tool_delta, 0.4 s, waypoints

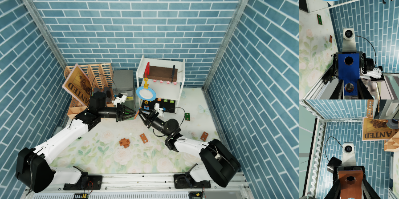R -45 606 412, -83 -24 51, -22 97 11, 34. L -82 597 396, 97 22 10, 24 -96 -12, 23. Camera 894, 0 77 64, 100 -1 0

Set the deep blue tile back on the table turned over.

R493497502501497500494 L492501502500496499482
